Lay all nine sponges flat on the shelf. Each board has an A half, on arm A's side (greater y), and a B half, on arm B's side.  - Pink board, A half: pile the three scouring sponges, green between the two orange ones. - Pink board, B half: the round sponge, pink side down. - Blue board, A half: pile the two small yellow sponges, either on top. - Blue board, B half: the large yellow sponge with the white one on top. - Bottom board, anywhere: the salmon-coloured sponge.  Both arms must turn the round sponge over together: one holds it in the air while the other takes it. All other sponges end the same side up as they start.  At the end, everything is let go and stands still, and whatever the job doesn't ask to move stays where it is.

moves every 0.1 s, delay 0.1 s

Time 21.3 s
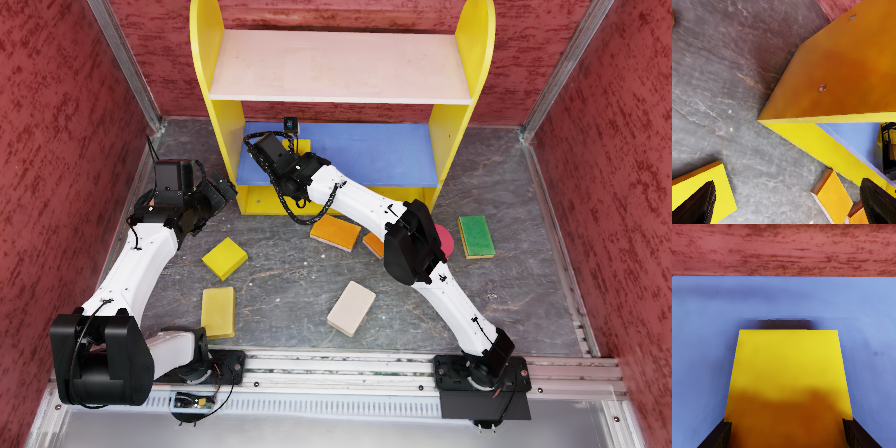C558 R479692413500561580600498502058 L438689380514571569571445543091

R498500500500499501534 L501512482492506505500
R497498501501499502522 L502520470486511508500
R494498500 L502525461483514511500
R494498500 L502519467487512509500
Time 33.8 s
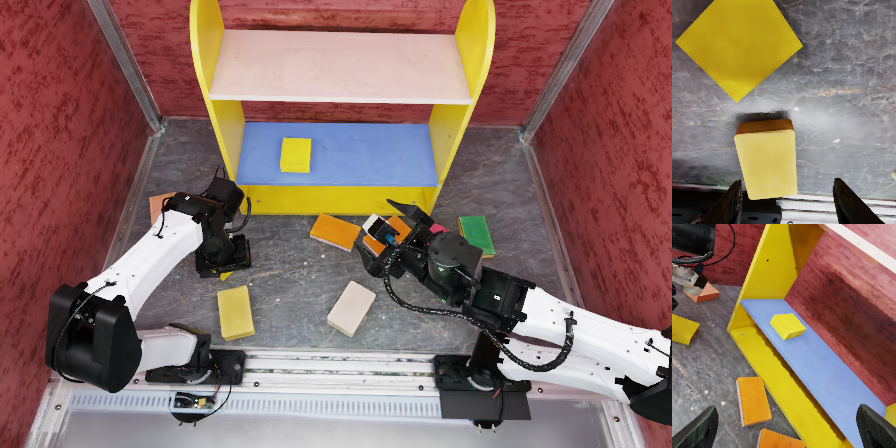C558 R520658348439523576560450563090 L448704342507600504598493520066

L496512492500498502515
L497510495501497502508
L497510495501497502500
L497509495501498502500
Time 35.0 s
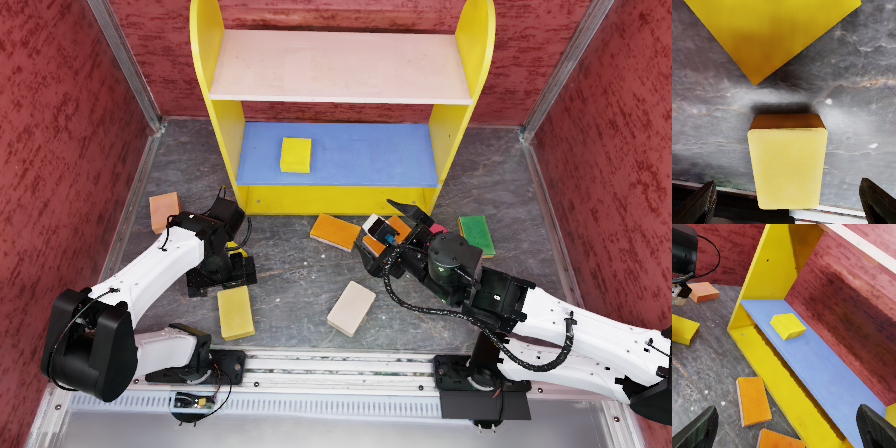C558 R520658348439523576560450563090 L445712336501600500597499524091

hold
hold
hold
hold
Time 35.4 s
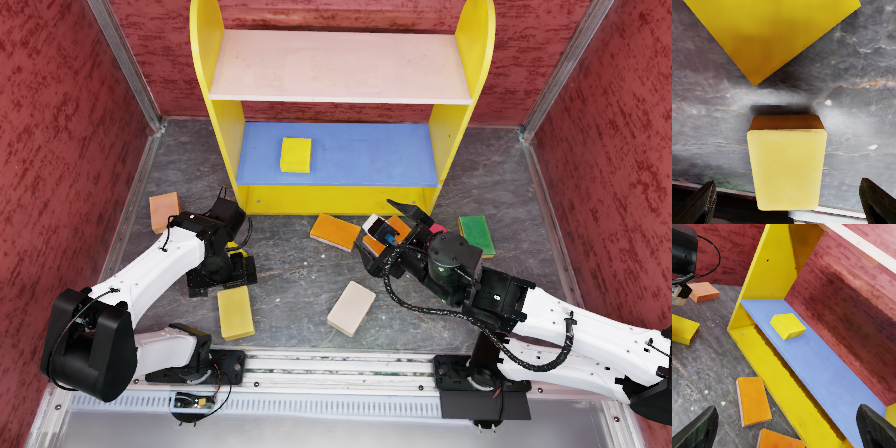C558 R520658348439523576560450563090 L445712336501600501597499524091

hold
hold
L500511500500500500494
L500521499499501500494
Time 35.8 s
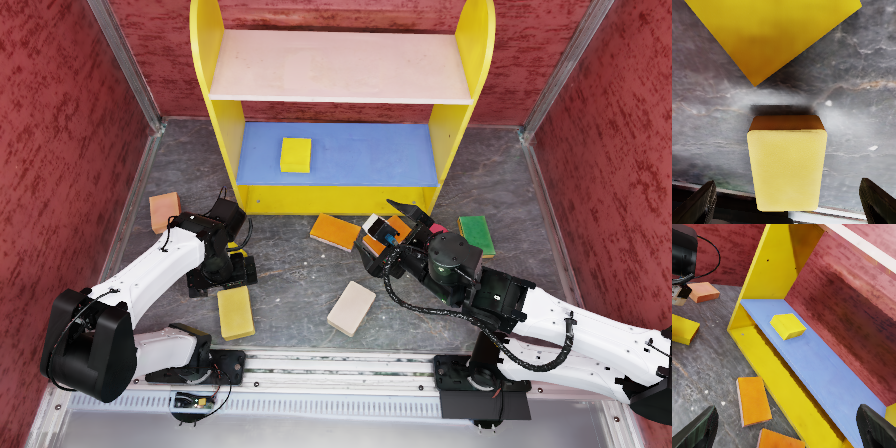C558 R520658348439523576560450563090 L445712336501600501597499525091

L500520499
L502520502
L503518505
L502519504
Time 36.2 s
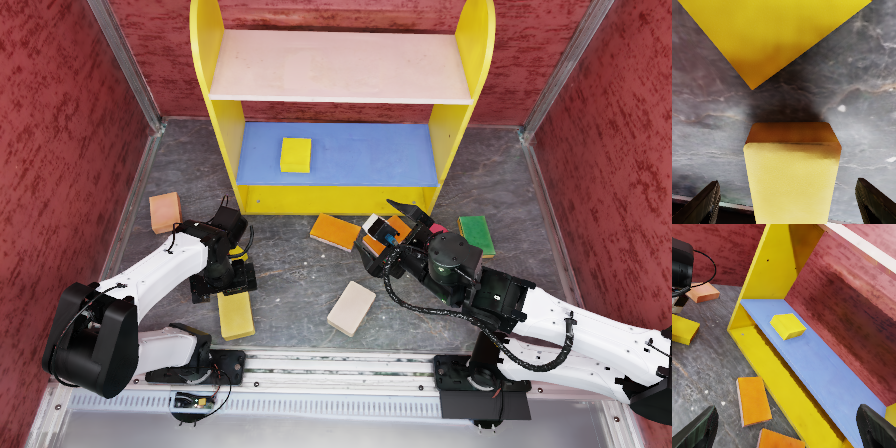C558 R520658348439523576560450563090 L445719335500600500597500524086

L502516504
L502513505
L502509504
L501509503
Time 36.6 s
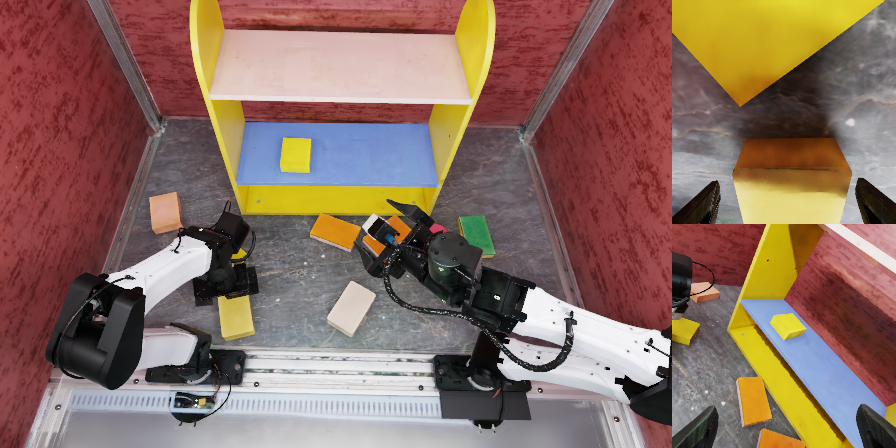C558 R520658348439523576560450563090 L445724335500600500597500524086

L501509502
L501511501
L501510501
L501507501
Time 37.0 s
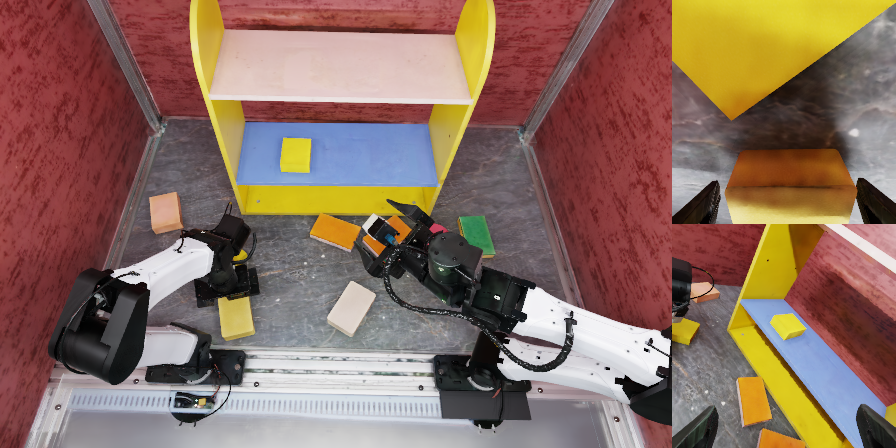C558 R520658348439523576560450563090 L445726335500600501597499524086

L501504501
L501503501
L500502499
L500502498
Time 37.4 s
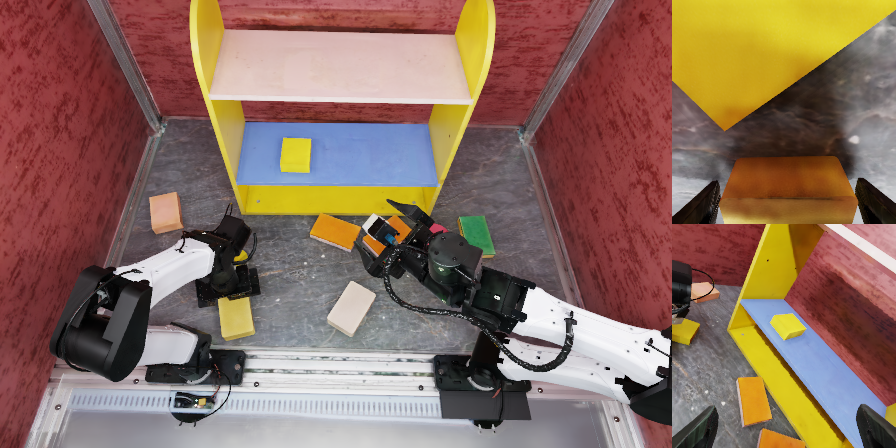C558 R520658348439523576560450563090 L445727336501600501597499524086

L500502498
hold
hold
hold
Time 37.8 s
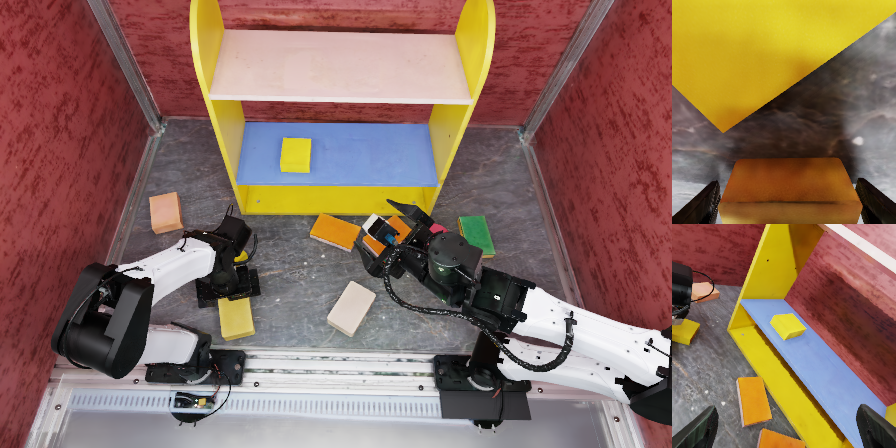C558 R520658348439523576560450563090 L445728336500600500597500524086

hold
R500514500499501499500 L500500500500501499493
R499528501499502498500 L500500500500501500493
R500538501498503497500 L500499500500500500486
R501538503498504497500 L501499500500501499486
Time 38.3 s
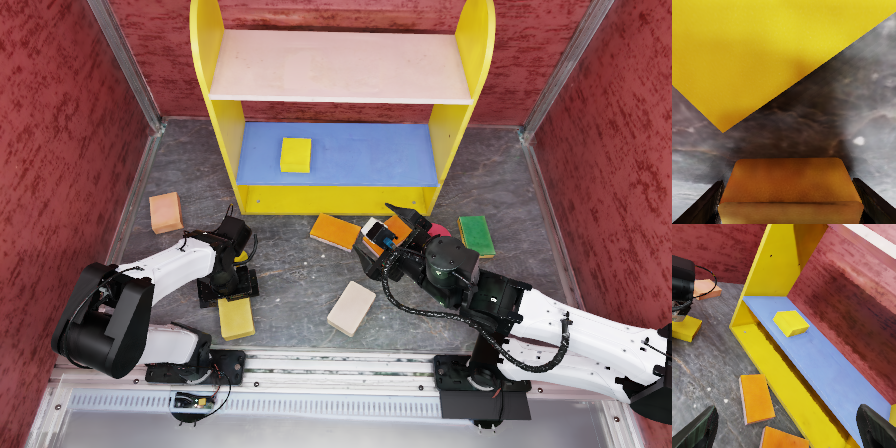C558 R520663347439525575559450564090 L445728335500600500597500524077

R501530504499505499500 L500499500500500499486
R501526504500505500500 L500499500500500500486
R501527504500505500500 L502485500500500500486
R502528505500505500500 L502472501500500499486
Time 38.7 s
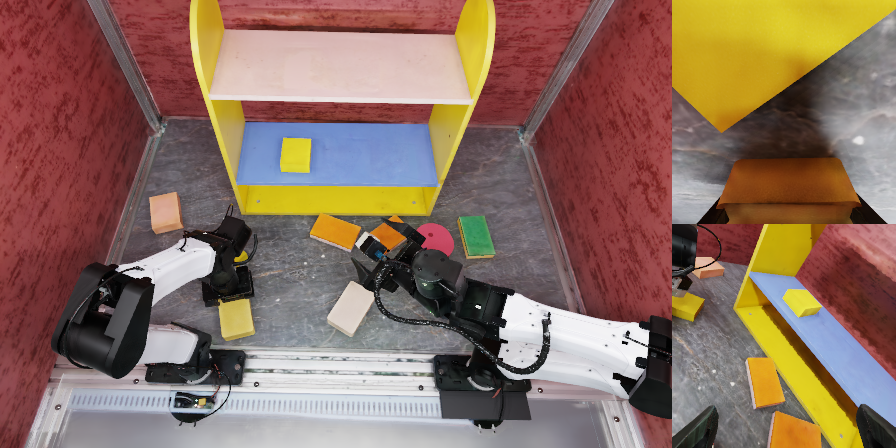C558 R520675347442529576558450564090 L445728335500600500597500524058

R502518504501504501500 L508459507502498497493
R502507504501504501500 L514454513504496496493
R501497503502503502500 L514462509502495496493
R501497503502503502500 L519468509501493495490
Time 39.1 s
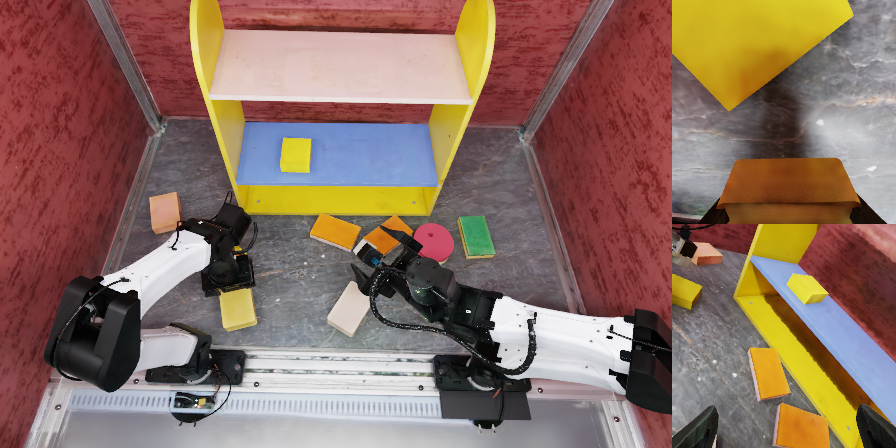C558 R520681348444530577559450563090 L448717339503600504597496524058

R501499502 L523471512501490494490
R502500502 L529469518503489492490
R502502502 L532471523504487491490
R502503501 L533473524504487491490
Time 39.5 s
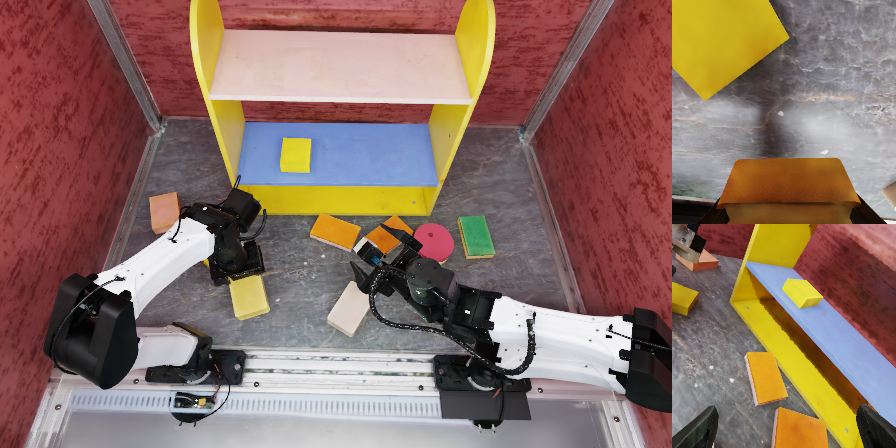C558 R520680348444528578561450561090 L455709343509599507595490529058

R502503500 L534475525504486491490
R501503500 L535475527505486490490
L536475529506486489490
L538474531507486488490
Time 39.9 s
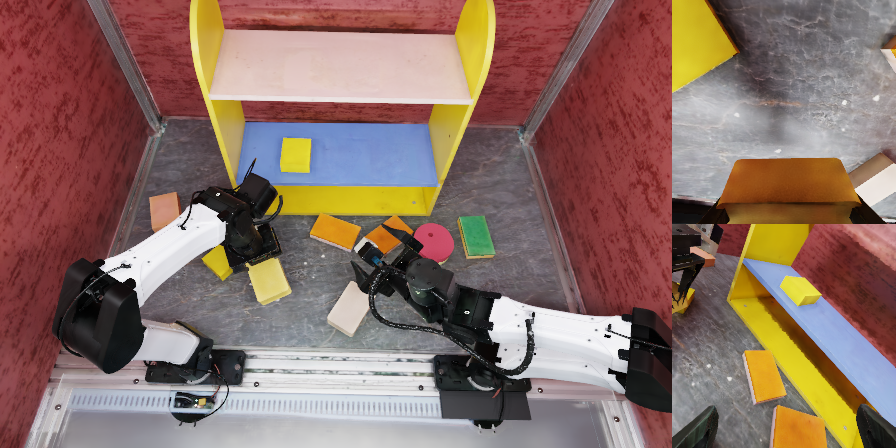C558 R521680349446528579562449560090 L465702349515598511591482537058

L539474532507486488490
L540473532507486488490
L541473533507486487490
L541472532507486487490
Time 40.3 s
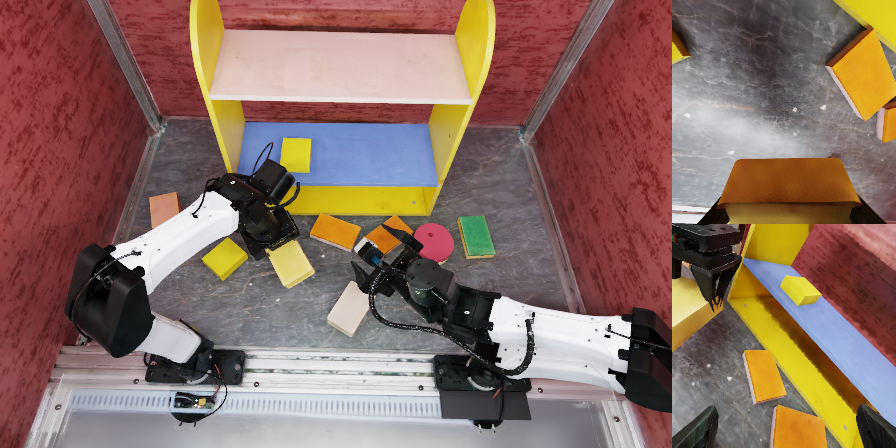C558 R521680348446528579562449560090 L476696356522596518585472546058

L542472532508486487490
L540473530508486487490
L530477525507489490490
L525479523506489491490
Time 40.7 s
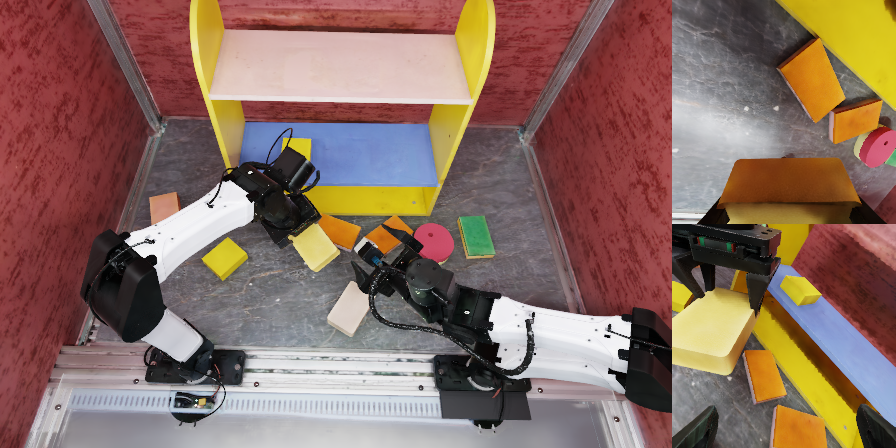C558 R521680348446528579562449560090 L488691362529593524576463553058

L523480522506490492490
L523480521506492492490
L522481519507493493490
L518482517506493493490
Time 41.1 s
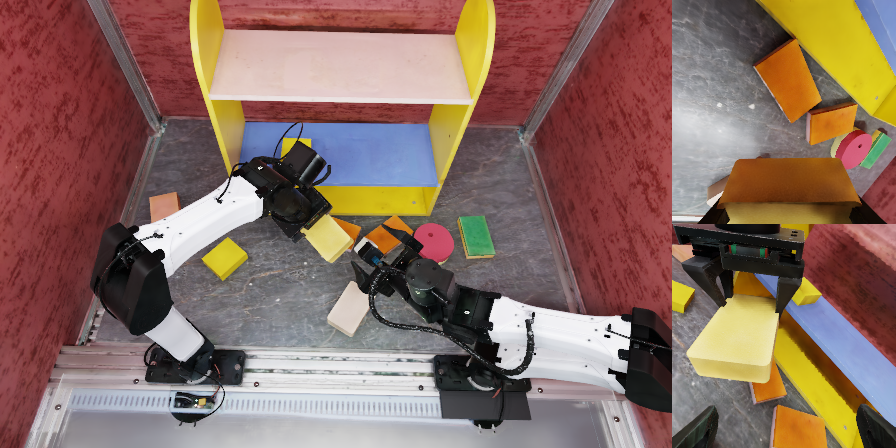C558 R521680348446528579561449560090 L493689365531591527571459557058

L516483516506494494490
L515483516506495494490
L515484516506495494490
L515484516506495494490
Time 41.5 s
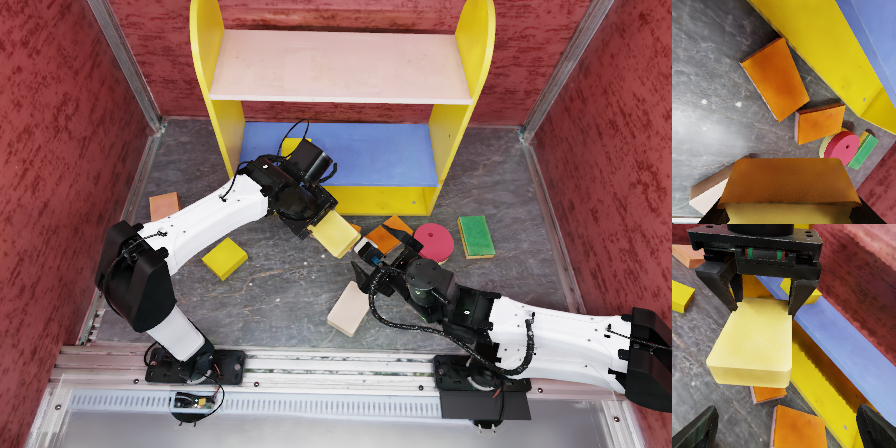C558 R521680348446528579561449560090 L497687367533590530568456559058

L515484516506495495490
L513484515506496495490
L510485513505497495490
L507487512505497496490
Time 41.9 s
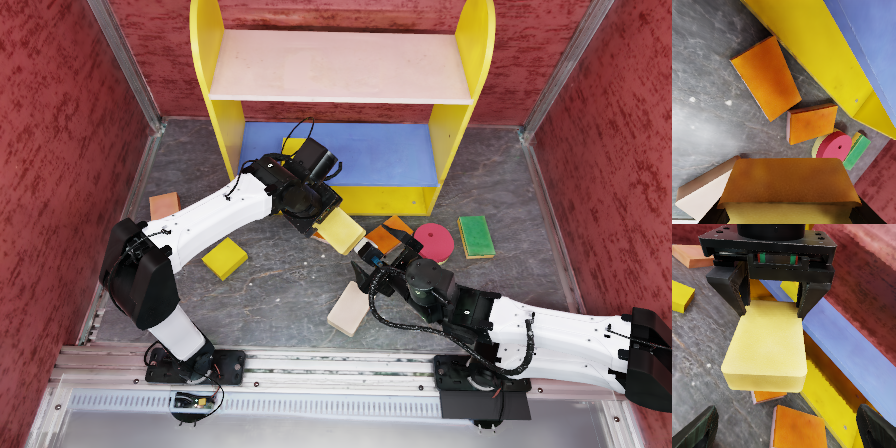C558 R521680348446528579561449560090 L499686368534589531566454560058

L507487512505498496490
L507487511505498496490
L507487512505498496490
L506489510504498497490
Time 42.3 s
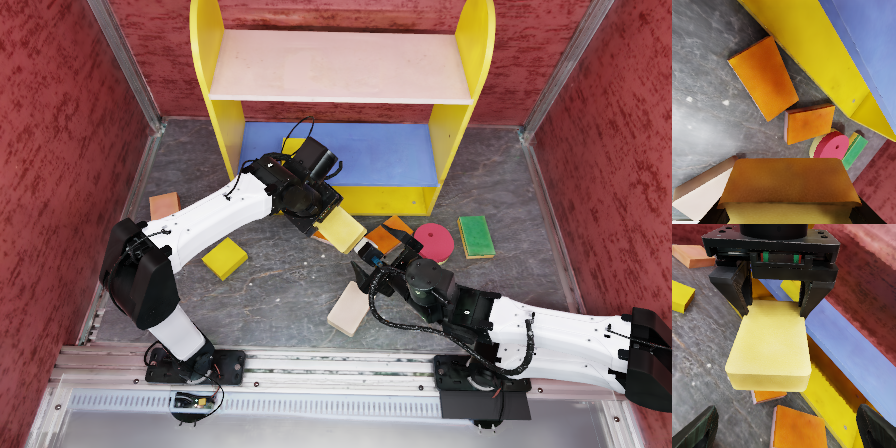C558 R521680348445528579561449561090 L500685369534588532565453560058

L504493507503499498490
L502497504
hold
hold
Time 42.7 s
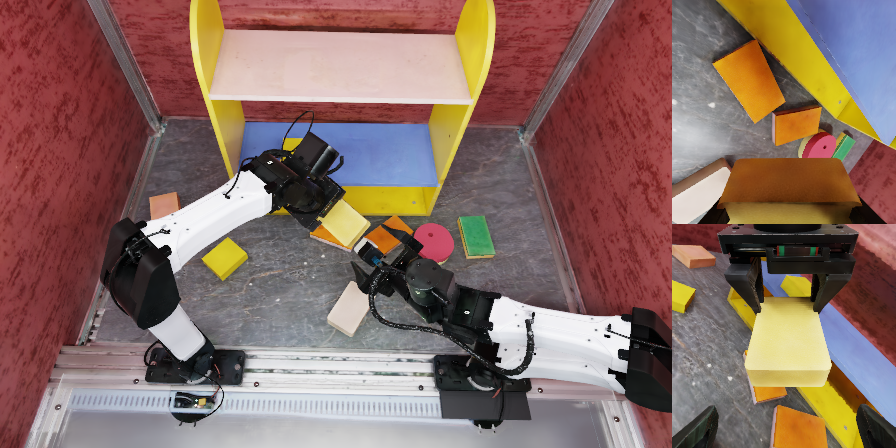C558 R521680348445528579561449561090 L501683371536586536563449559058

hold
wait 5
R493501508
R486503516
R486500515
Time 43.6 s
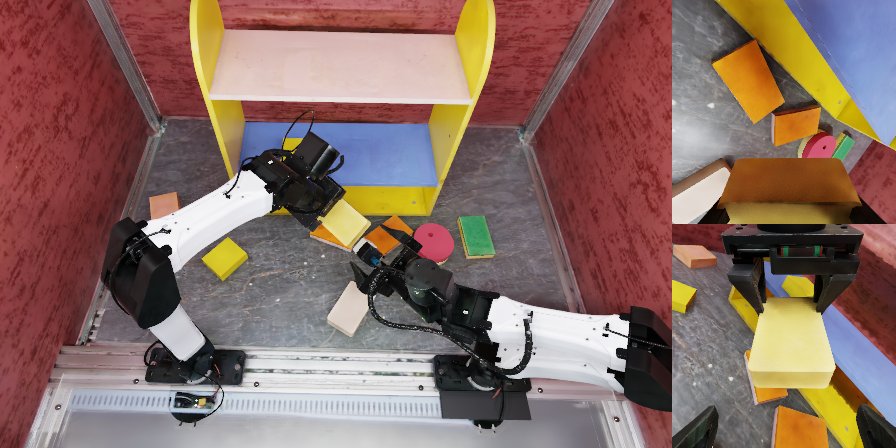C558 R520682349445529578561449561090 L501683371536586536563449559058

R485491517
R484478516504499505500
R482477518505499505500
R484480516504499504500
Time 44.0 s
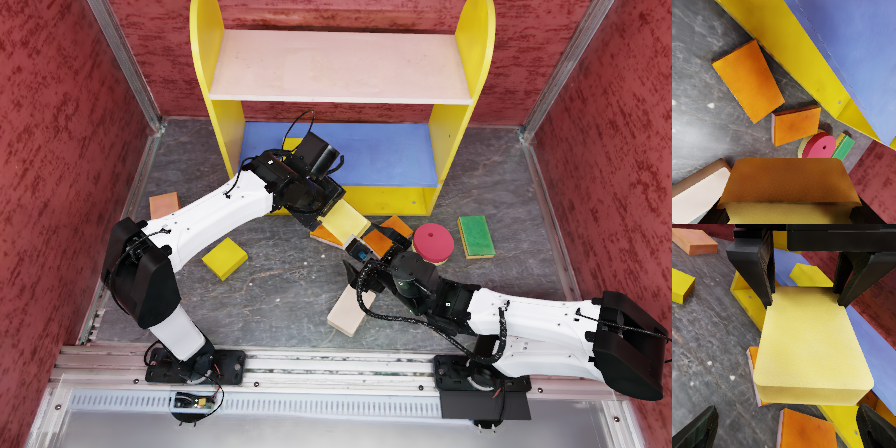C558 R516686353446533578559449563090 L501683371536586536563449559058

R487482514504499504500
R489482511504500504500
R490482510504500503500
R490482511503500503500
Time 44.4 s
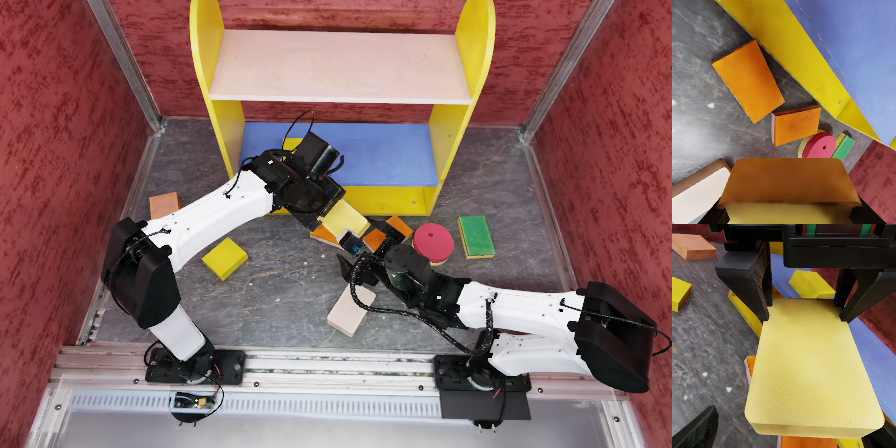C558 R513686356446532578559449562090 L501683371536586536563449559058

R490482512503500503500
R490484512503500503500
R492485509503500503500
R495485507503500502500
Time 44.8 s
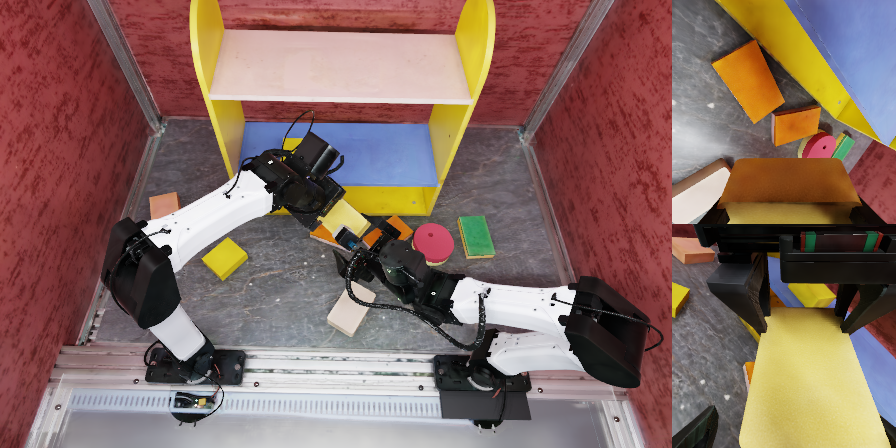C558 R511686358445532578560449562090 L501683371536586536563449559058

R496484506503500502500
R496484506503500502500
R497484506503500502500
R497485506503501502500
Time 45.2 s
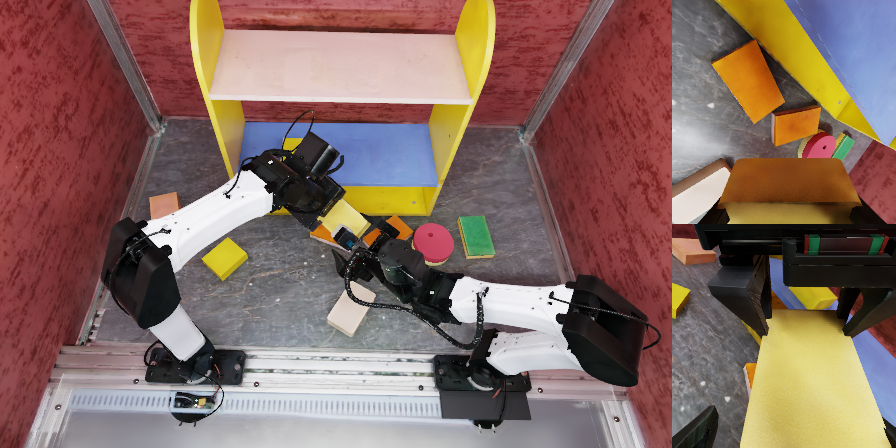C558 R510685358445531577559449563090 L501683371536586536563449559057

R498488505502501502500
R499493503
R501498502
hold
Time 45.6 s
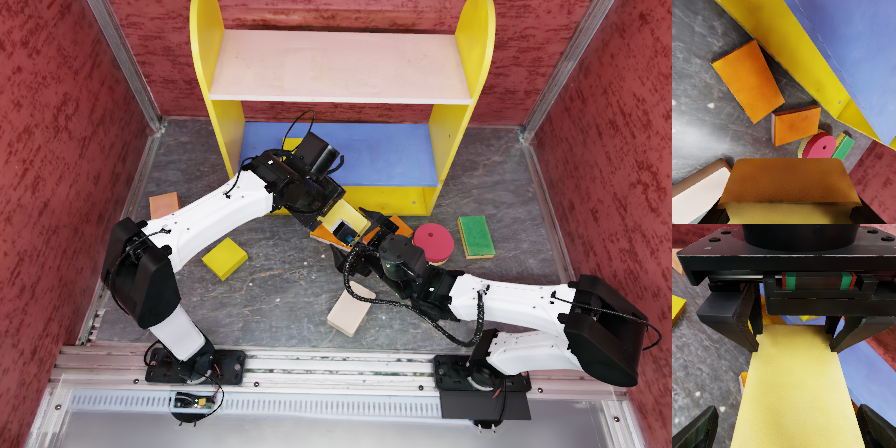C558 R510682359445529578561449561090 L501683371536586536563449559057

hold
R500500500500500500493
R500500500500500500493
R500500500500500500486
R500500500500500500486
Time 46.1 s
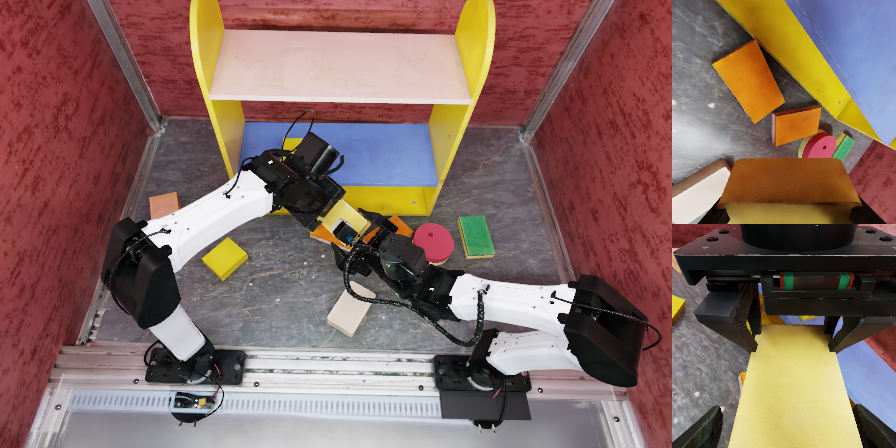C558 R510682359445529578561449561084 L501683371536586536563449559057

R500500500500500500486
R500500500500500500486
R500500500500500500486
R500500500500500500486
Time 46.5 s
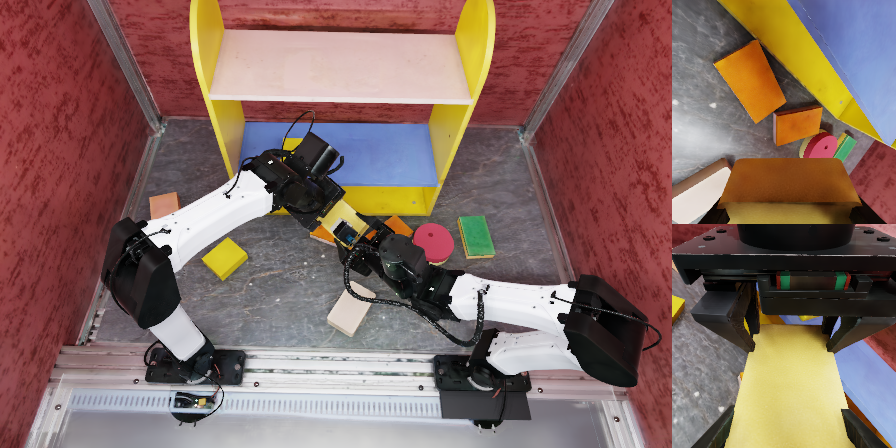C558 R510682360445529578561449561063 L501683371536586535563450559057

R499500499500500500486
R499501499500500500493
R499500499500500500493 L501499500501499499535
R499500499500499500493 L501499500500499499535
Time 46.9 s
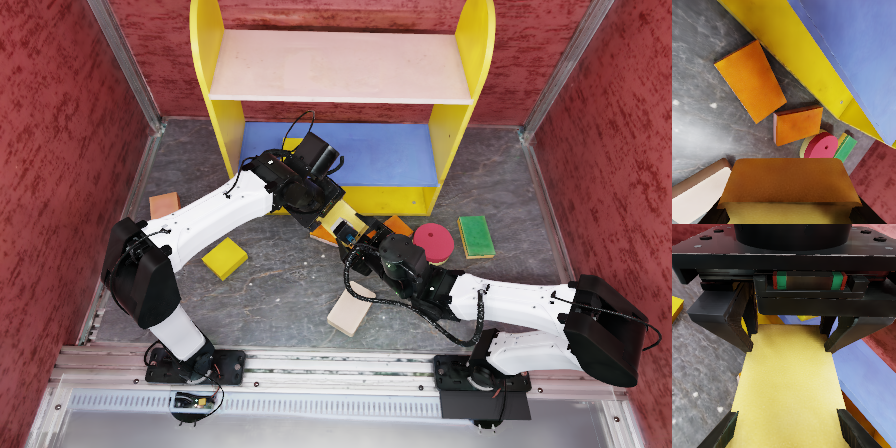C558 R510682360445528579561449561058 L501683371536587535563450559063

L500499501500499499522
hold
R504499509499504502490 L494487494
R508497520497508505490 L489474488
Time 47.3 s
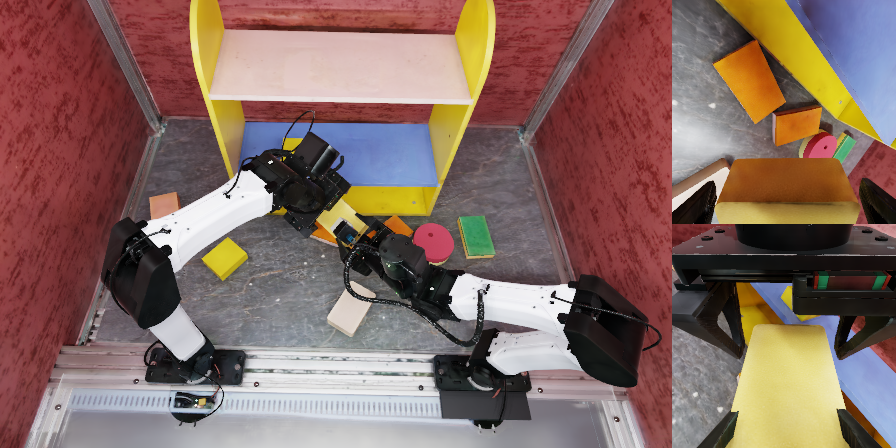C558 R510682360445528579561449561058 L501683371536586535563450559091

R509497520497508505490 L489474488
R513494528496511508490 L482468484502502501500
R515493532495513511490 L475470480502503503500
R514494531495513510490 L475477481501504505500
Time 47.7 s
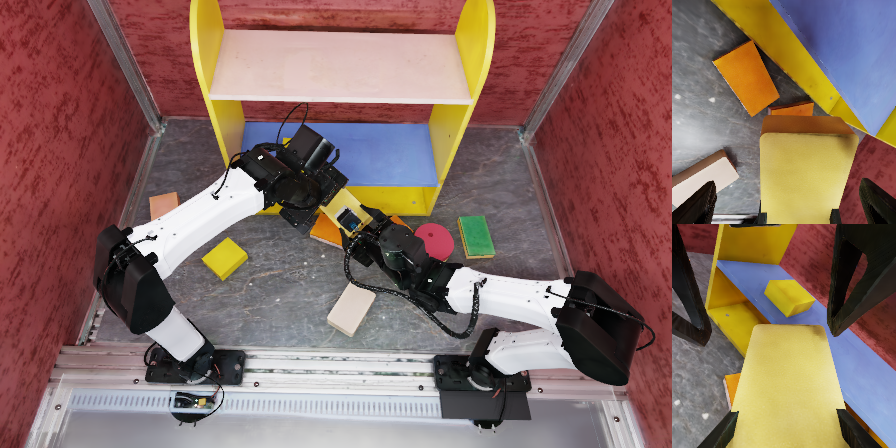C558 R513681367451529583568453556058 L499675369537585537562447558091

R515494532495514512490 L468483483503507508500
R517493534495515513490 L462491485506510511500
R517495532495514511490 L463497487506510511500
R518494535495515512490 L461505487507512513500
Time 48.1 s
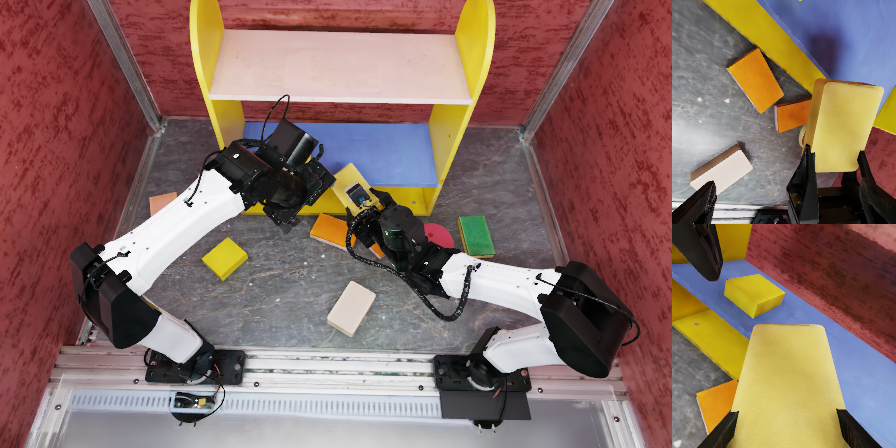C558 R516680376459528587577460549058 L493669366537585539566447553091

R519495536495516513490 L460512488507514516500
R518499532495515511490 L465515490506513516500
R521502533494516511490 L465514491507514516500
R522502535494516511490 L464514491508515516500
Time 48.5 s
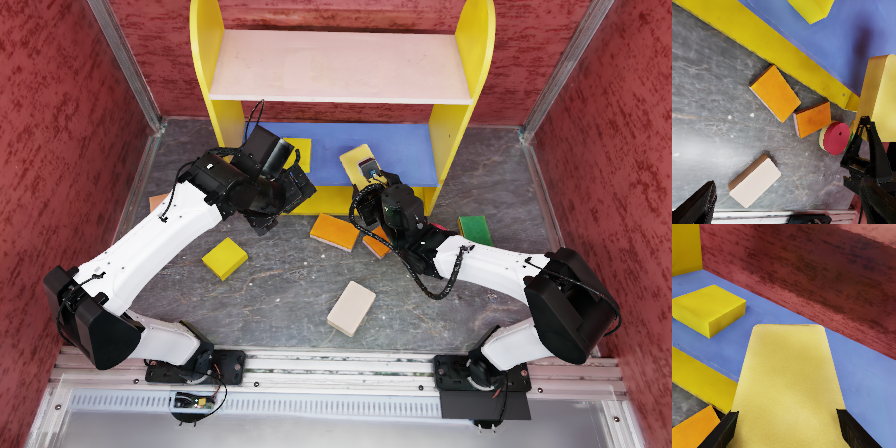C558 R522677389470527592589472537058 L482668363533584542577450539091

R521502532494515510490 L466514492508513515500
R523505533494516510490 L467513493509514515500
R524509533493516511490 L468513494510515515500
R523511531493515510490 L470513496509513514500
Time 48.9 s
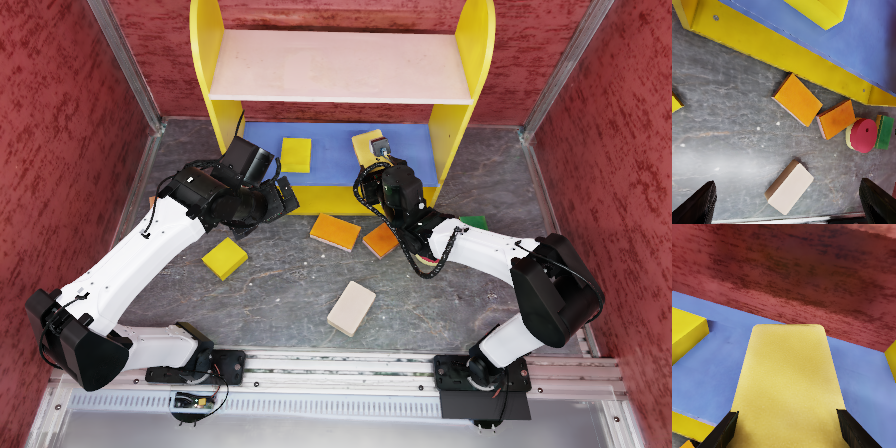C558 R526675398479527594595482526058 L474671360529585545586456527091

R524516531493516510490 L468513496511515515500
R523520531494516510490 L466513496512517517500
R520530527494514509490 L462515495513518519500
R518537520495512507490 L464514495513519519500
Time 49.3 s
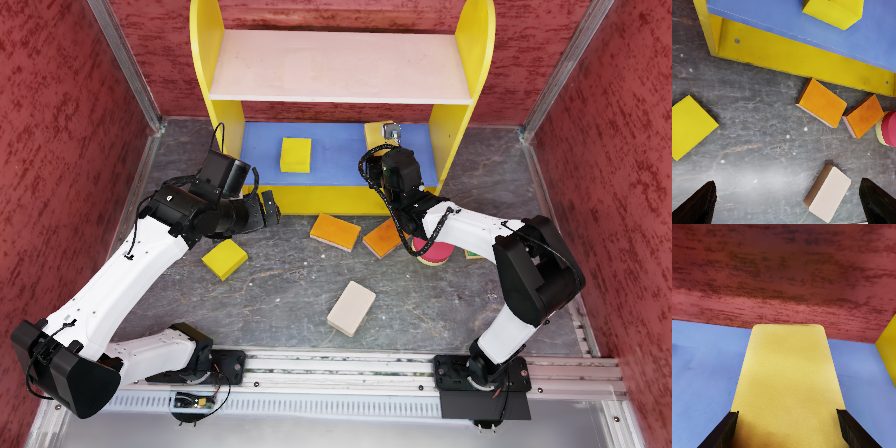C558 R532679411491530595599494511058 L462675358524583550594467510091

R513529510497508505490 L475511497511515516500
R509518505500505504490 L479511498510515515500
R508511502501504504490 L481511499509514514500
R508513501501504502490 L479511498508512513500
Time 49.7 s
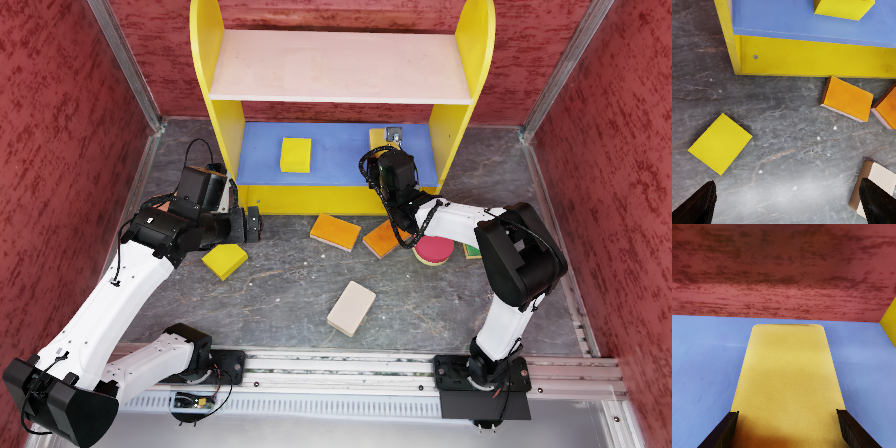C558 R534687414495534594600497506058 L455677356521581555597478496091

R509518499499503501490 L485508498507510510500
R510519498498503500490 L490507499506510509500
R510516497498503500490 L492508499505509508500
R509513497498503500490 L491509499504508507500
